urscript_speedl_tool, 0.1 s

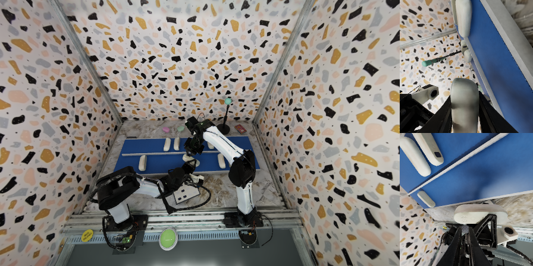R -41 687 438, -37 93 -6, 87 32 -36, 11. L -16 754 420, 50 24 83, -36 93 -5, 36. Camera 873, 2 75 66, 100 -3 0

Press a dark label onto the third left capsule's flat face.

speedl(in_tool([0.002, 0.001, 0.004, 0.00, 0.00, 0.00]), a=5) # right
rq_move(238) # right
speedl(in_tool([0.000, 0.000, 0.000, 0.00, 0.00, 0.00]), a=5) # left
rq_move(203) # left
